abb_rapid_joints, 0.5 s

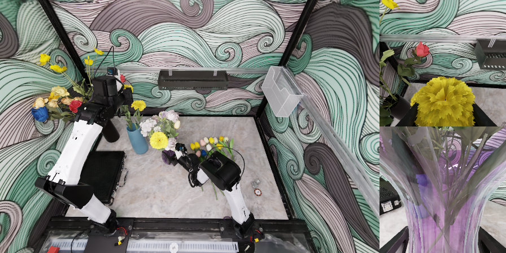R joints 43 123 45 80 -5 1, 369 55 126, 67 74 4, 74 -67 1, 80. L joints -15 94 116 -43 -19 -6, 458 239 449, 94 10 -33, 9 -100 -2, 58. Camera -128 -65 886, 66 1 -75, 1 -100 0
T_ROB_R: MoveAbsJ [42.6,123.1,45.0,80.1,-5.4,0.7], vmax, fine, tool0;
T_ROB_R: g_MoveTo 80.3;
T_ROB_L: MoveAbsJ [-14.9,94.2,116.0,-42.9,-19.5,-6.0], vmax, fine, tool0;
T_ROB_L: g_MoveTo 57.8;

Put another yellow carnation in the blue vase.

T_ROB_R: g_MoveTo 60.2;
T_ROB_L: MoveAbsJ [-10.8,88.1,98.8,-31.7,-22.1,-18.2], vmax, fine, tool0;
T_ROB_L: g_MoveTo 54.4;
